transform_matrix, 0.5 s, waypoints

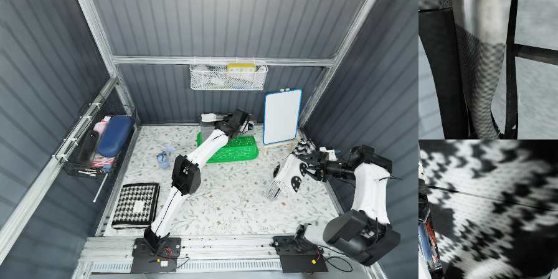R 248 -304 271, 55 67 -50, -33 -37 -87, 50. L 536 -20 220, 84 5 -54, -54 2 -84, 9. Camera -131 90 864, 65 -1 -76, -1 -100 1
right matrix: 0.768 -0.334 0.547 0.248 -0.640 -0.374 0.671 -0.304 -0.020 -0.865 -0.501 0.271; gripper: 0.050
left matrix: 0.031 -0.539 0.842 0.536 -0.999 0.017 0.047 -0.020 -0.040 -0.842 -0.538 0.220; gripper: 0.009

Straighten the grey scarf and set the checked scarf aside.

right matrix: 0.767 -0.331 0.551 0.249 -0.642 -0.378 0.667 -0.303 -0.013 -0.865 -0.502 0.271; gripper: 0.040
left matrix: 0.033 -0.528 0.849 0.536 -0.999 0.002 0.040 -0.020 -0.023 -0.849 -0.527 0.226; gripper: 0.000
